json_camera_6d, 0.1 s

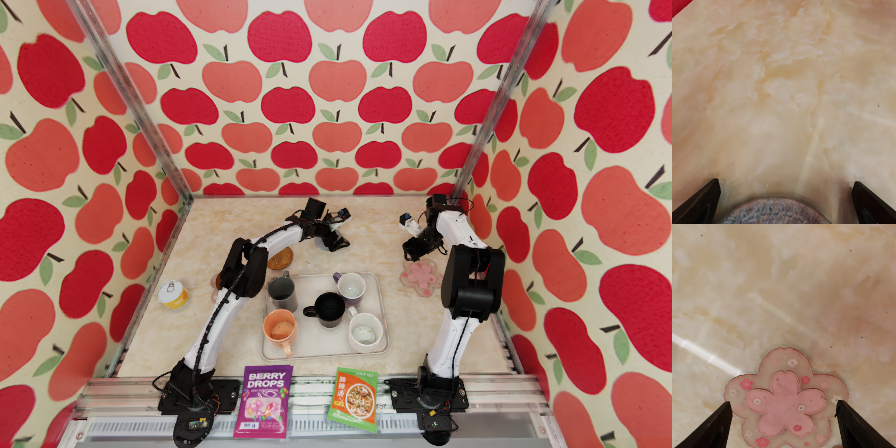R 270 97 947, -14 50 86, 84 -41 37, 77. L 24 43 1074, 70 20 69, 37 72 -59, 92. Camera 868, 1 -64 -77
{"right": {"position": [0.270, 0.097, 0.947], "rotation": [-0.532, -0.767, 0.358, 0.835, -0.407, 0.369], "gripper": 0.077}, "left": {"position": [0.024, 0.043, 1.074], "rotation": [0.609, -0.667, -0.428, 0.374, 0.718, -0.587], "gripper": 0.092}}

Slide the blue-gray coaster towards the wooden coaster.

{"right": {"position": [0.270, 0.097, 0.947], "rotation": [-0.532, -0.767, 0.358, 0.835, -0.408, 0.369], "gripper": 0.078}, "left": {"position": [-0.012, 0.054, 1.080], "rotation": [0.645, -0.655, -0.394, 0.361, 0.716, -0.598], "gripper": 0.092}}
